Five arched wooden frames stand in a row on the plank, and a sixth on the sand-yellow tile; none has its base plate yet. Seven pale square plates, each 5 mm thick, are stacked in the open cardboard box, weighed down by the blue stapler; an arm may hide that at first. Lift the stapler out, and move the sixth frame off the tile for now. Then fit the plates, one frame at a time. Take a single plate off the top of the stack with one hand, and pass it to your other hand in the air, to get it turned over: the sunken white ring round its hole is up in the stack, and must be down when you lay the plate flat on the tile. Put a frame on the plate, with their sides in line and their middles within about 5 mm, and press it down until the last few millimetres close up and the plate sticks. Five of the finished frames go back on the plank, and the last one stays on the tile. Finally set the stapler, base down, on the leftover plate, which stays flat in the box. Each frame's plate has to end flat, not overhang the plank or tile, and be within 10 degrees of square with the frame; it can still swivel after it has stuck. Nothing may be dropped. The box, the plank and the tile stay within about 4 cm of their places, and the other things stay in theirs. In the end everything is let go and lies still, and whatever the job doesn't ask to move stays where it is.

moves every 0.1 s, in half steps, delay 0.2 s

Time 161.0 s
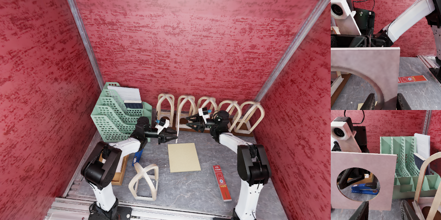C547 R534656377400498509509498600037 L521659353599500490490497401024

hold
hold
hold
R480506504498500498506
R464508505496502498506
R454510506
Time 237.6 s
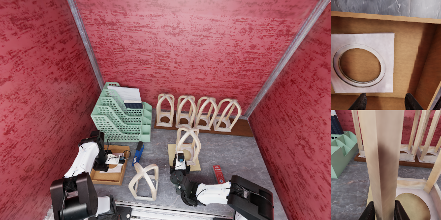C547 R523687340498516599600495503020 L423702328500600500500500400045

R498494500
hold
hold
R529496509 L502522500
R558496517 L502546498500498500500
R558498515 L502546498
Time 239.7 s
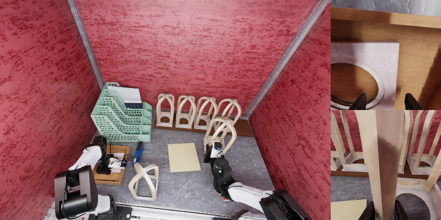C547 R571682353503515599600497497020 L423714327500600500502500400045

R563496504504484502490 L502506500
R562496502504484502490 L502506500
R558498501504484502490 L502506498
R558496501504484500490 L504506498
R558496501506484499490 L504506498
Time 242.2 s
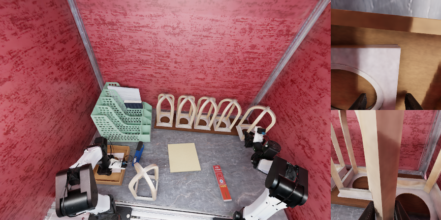C547 R637681378497513599600496503020 L423716327500600500503500400045

R506530562495500507490
R508530564495502507490
R504528544495502507490
R503530534495500507490
R505530530497500506490
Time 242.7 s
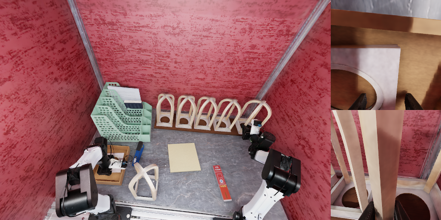C547 R639681392497513599600495503020 L423716327500600500503500400045

R505530534497500506490
R503528532497500508490
R498528526497500508490
R500526524497500506490
R500526522497500506490
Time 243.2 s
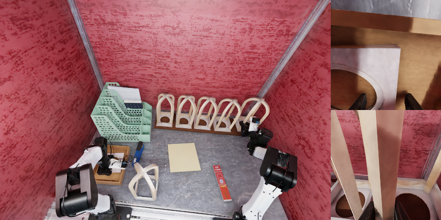C547 R640682398498513599600495503020 L423716327500600500503500400045

R502526524497500506490
R500528522497498506490
R500528516497498506490
R499528508497498506490
R499526506499498506490
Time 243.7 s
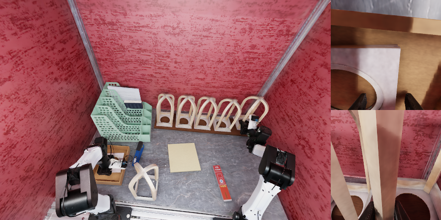C547 R640682401498514599600495502020 L423716327500600500503500400045

R496526504499498506490
R499524506499498506490
R498520504
R498506504
R498492502
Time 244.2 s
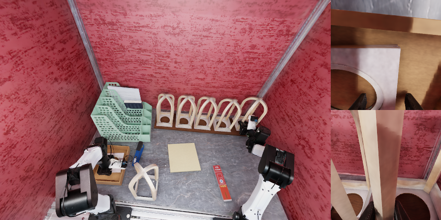C547 R640686402498516599600497502020 L423716327500600500503500400045

R498486502
R498486502
R498490502
R498494500
hold
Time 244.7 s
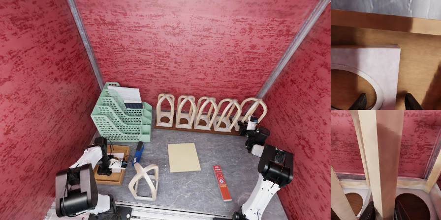C547 R641686402498515599600498502020 L423716327500600500503500400045

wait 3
R498512500
R498522500
R500528500
R500536500
R500540498
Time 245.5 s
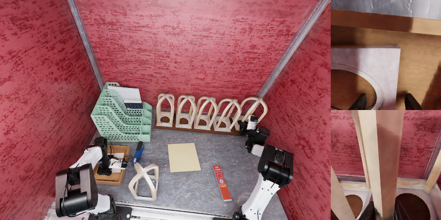C547 R640686403498514599600497502020 L423716327500600500503500400045

R500536498
R498534498
R498534496
R498532496498500500490
R498528496
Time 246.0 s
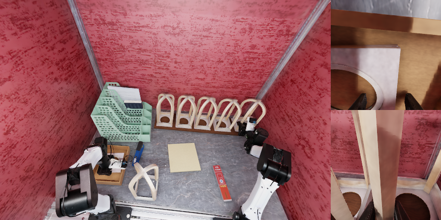C547 R641690403498513599600497503020 L423716327500600500503500400045

R497524494
R497522494
R497522494
R497524494
R497524494
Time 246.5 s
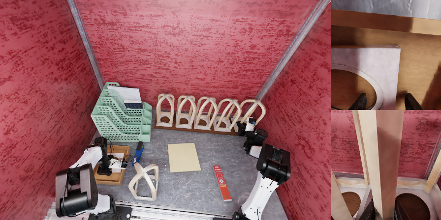C547 R641690403498512599600497503020 L423716327500600500503500400045

R497522494
R500516496
R500506498
R500506498
R500506498
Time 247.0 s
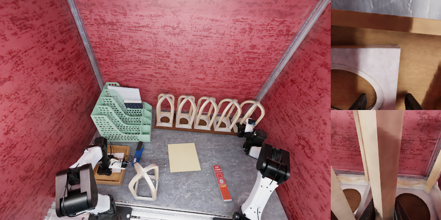C547 R640693403498514599600497503020 L423716327500600500503500400045

R500504498
R502504498
R502504498
R502504500
R500504500
R502504500
R502504500
R502504498
R500504500
R500504500
R500504500
R502504498
R502504500
R500504500
R500504500498502500520 L500500500500500500460
R500504500498502500521 L500500500500500500460
R502504500498502500518 L500500500500500500476
L500500500500500500477
L500500500500500500477
hold
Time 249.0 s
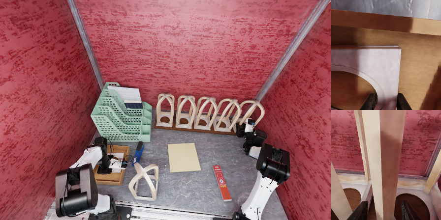C547 R640693403498514599600497503040 L423717327501600500503500400025

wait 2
R499502492500502502500 L500494498
R500498484500506502500 L500486498
R500496474500510502500 L501462494
R503482470504512500500 L499438492
R499454452510516497500 L499418494
R498430436516522495500 L499408494
R499424446518518494500 L501430488
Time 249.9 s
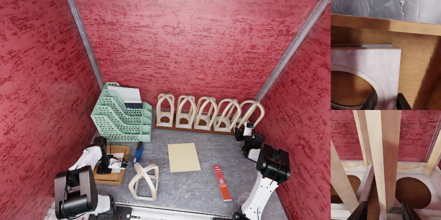C547 R640700398502521598600499499040 L423713326501600499503499400025

R475418468520502494500 L521438492497500490490
R450422485520484496500 L540442498498500480490
R432432486516474497500 L549438509500500474490
R417432490516466499500 L564444518501498466490
R409432492516460499500 L578450521500498460490
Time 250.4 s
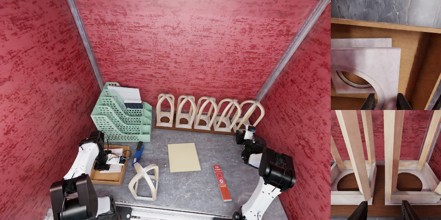C547 R635694389506518598600498494040 L425700327505600501502501400025

R411436492514460499500 L578460521498496460490
R407438491514456499500 L582458522500496458490
R404440487512454499500 L587456526500496456490
R410446486510458499500 L583456526502496458490
R406450485510456499500 L587454526502496456490
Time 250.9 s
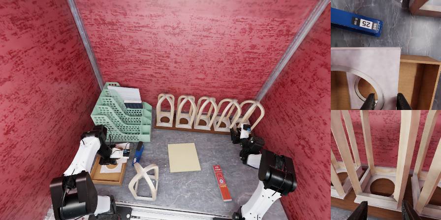C547 R620687388485513598599499515040 L438693332526597501501501400025

R404454483508456501500 L591450526502496456490
R408460481506458501500 L589452524502496458490
R408458481506456501500 L591448524502496456490
R408454479506456501500 L593448523502496454490
R412454480506458501500 L589448528504496455490
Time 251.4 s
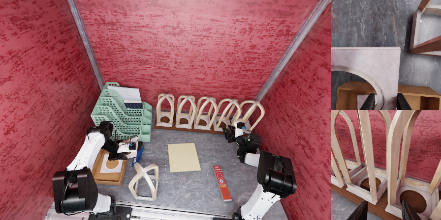C547 R604681387462510592592498538040 L453687336547588501500501400025

R410450482506456501500 L591446532506498455490
R410444484508456501500 L594444533506498453490
R416442486510458501500 L590444534506498455490
R414440482510456501500 L592442534506498453490
R412440482508456503500 L594438533505498451490
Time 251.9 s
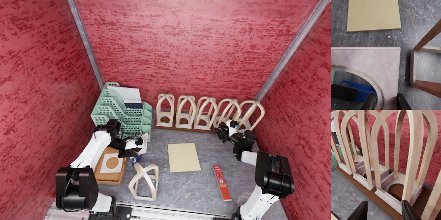C547 R587678385441508580580500560040 L469682338567574500500500400025

R416442482508458503500 L591440530506500453490
R414444480506458503500 L591442530503500451490
R414448480504456504500 L593446529501502452490
R422452481502458504500 L587450528500502454490
R420454481502458504500 L587448532499504452490
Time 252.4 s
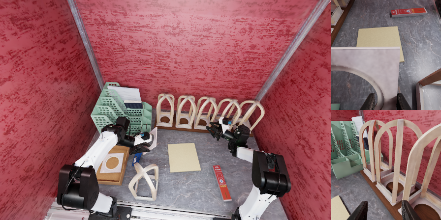C547 R571671383423505563563498577040 L485674342583557500499502400025

R418462480499456506500 L588442534499504450490
R424472481494460505500 L584444534502506454490
R422478483492458505500 L584440534501506452490
R426482485492460505500 L582436537504508453490
R430484486492462505500 L578436535504508455490
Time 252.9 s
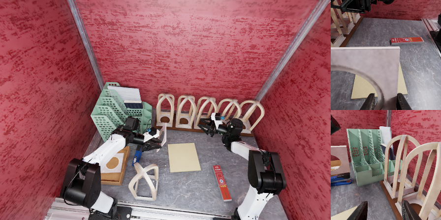C547 R554662380409501542542494591040 L501670345594535496497498400025

R451490487492472503500 L555438529507506465490
R461490488492476503500 L544440524509504469490
R467490491492478503500 L538442519509504471490
R467492495492478503500 L540450516510506473490
R469494495494480503500 L535458513508506477490
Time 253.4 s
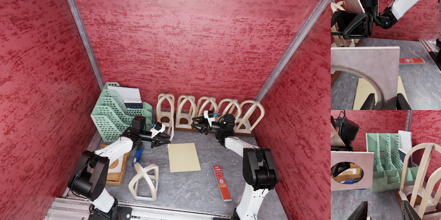C547 R543659379403499525525495597040 L512665350598517494494495400025

R475494494496484500500 L529458511508504479490
R479490494498486500500 L523458508510502481490
R482490496498486500500 L521462506510502483490
R482494496496486500500 L521466506510502483490
R482500498494488501500 L521468506509502485490
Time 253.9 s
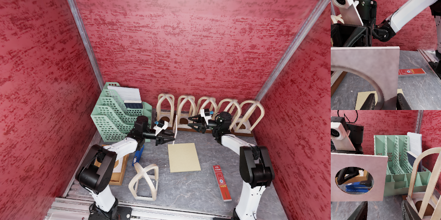C547 R537657378401499516516496599040 L518662352599507491492494400024

R486502497494490501500 L516470504509502487490
R492500499494492501500 L510470503509500489490
R496498500496494500500 L506470503511500491490
L504472504511498491490
L504476504511500493490
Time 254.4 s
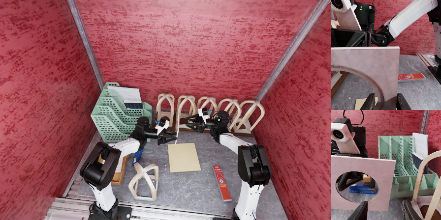C547 R534656377401499511511497599040 L520661353599502490490494401024

L504478504511498493490
L504482504510498495490
L504484504508498495490
L502490504
L502492504
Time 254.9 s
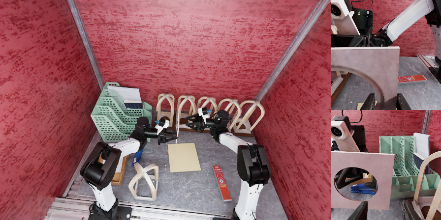C547 R534656377400499510510498600040 L521659353599500490490497401024

L500496504
L500496504
L500498504
hold
hold
